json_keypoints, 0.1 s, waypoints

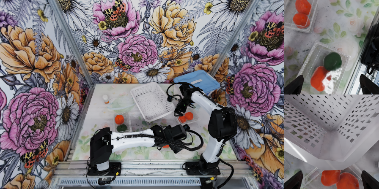R 368 -200 107, 8 18 -98, 88 -48 -2, 94. L 133 -132 163, 27 -53 -80, -89 -46 0, 93. Camera -120 74 891, 64 0 -77, 0 -100 0
{"right": {"points": [358.5, -222.3, 224.2, 317.9, -173.0, 107.8, 417.5, -227.7, 105.4]}, "left": {"points": [100.8, -68.6, 259.3, 83.0, -157.9, 162.8, 183.7, -106.2, 162.9]}}

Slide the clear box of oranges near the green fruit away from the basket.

{"right": {"points": [365.6, -226.3, 222.3, 325.0, -177.0, 105.9, 423.7, -233.4, 103.2]}, "left": {"points": [104.7, -77.0, 255.5, 89.4, -168.0, 160.0, 190.1, -115.0, 161.2]}}
